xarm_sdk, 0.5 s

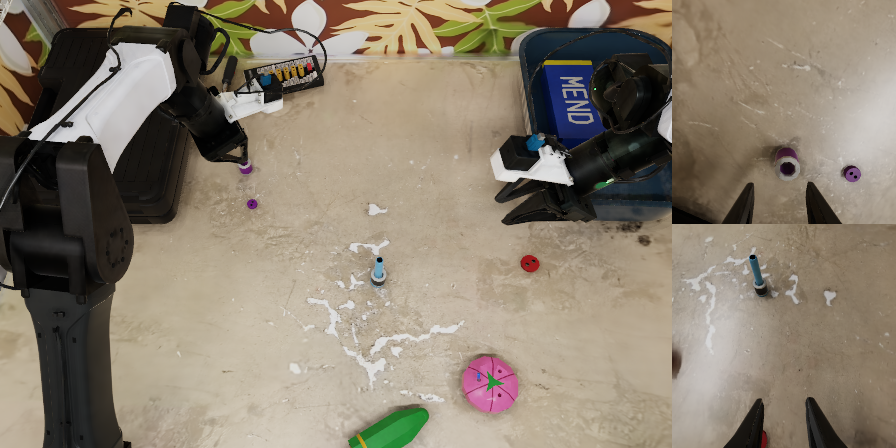R 364 -173 112, -8 66 -74, 99 12 -1, 30. L 501 223 55, 15 -23 -96, -86 -50 -1, 37. Camera 18 24 703, 47 5 -88, 3 -100 -4
right.set_servo_cartesian([364.1, -172.9, 111.7, -179.5, -41.9, 96.3])
right.set_gripper_position(278)
left.set_servo_cartesian([500.7, 222.6, 54.6, -179.1, -15.6, -60.1])
left.set_gripper_position(336)

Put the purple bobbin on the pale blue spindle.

right.set_servo_cartesian([363.9, -172.9, 111.6, -179.5, -41.9, 96.3])
right.set_gripper_position(272)
left.set_servo_cartesian([496.5, 217.6, 25.2, -180.2, -14.8, -60.4])
left.set_gripper_position(343)
